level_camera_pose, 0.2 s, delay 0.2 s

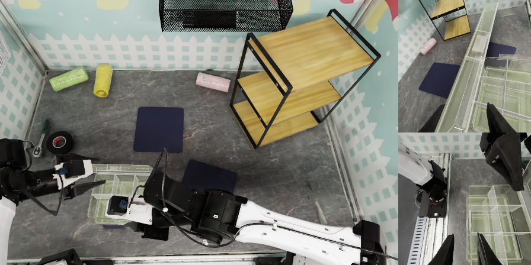R -127 630 113, -78 63 1, 1 0 100, 28. L -226 629 223, 78 48 40, 29 28 -92, 50. Camera 863, 4 88 47, 100 -4 0
R468657278422563501501500600028 L444657306578548540529528408050

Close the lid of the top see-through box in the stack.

R470648270417556503499494600028
